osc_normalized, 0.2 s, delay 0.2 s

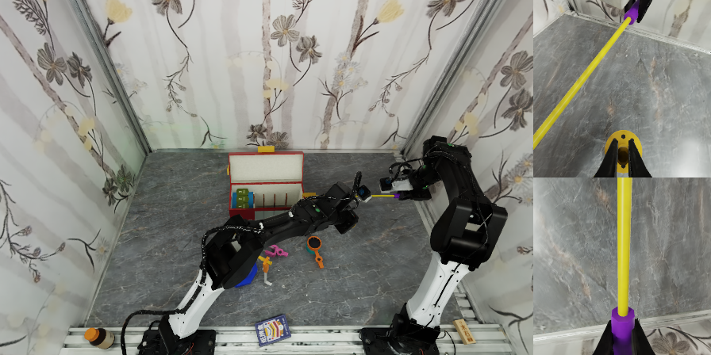R 413 -402 137, 16 11 -98, 99 1 16, 15. L 344 -217 126, 36 -69 -62, -89 -45 -2, 11. Camera -123 75 891, 63 -2 -77, -1 -100 1

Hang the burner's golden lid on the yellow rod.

[0.018, 0.004, 0.000, -0.011, 0.005, 0.009, 0.99, 0.027, 0.116, 0.140, 0.003, -0.017, -0.068, 0.99]
